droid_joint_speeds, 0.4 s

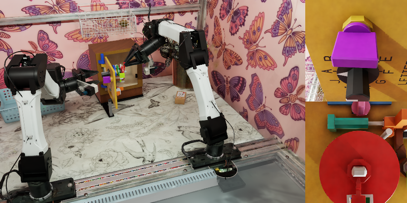R joints 11 125 124 -75 -58 107, 422 -79 250, -3 87 -50, -100 -3 0, 13. L joints -14 108 52 55 58 92, 403 62 210, 32 -95 1, 1 0 -100, 42. Camera -685 148 715, 82 -26 -51, -30 -95 0

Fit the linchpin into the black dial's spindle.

[0.00, -0.01, -0.05, 0.04, -0.01, 0.01, 1.00, 0.00, 0.00, 0.00, 0.00, 0.00, 0.00, 0.55]
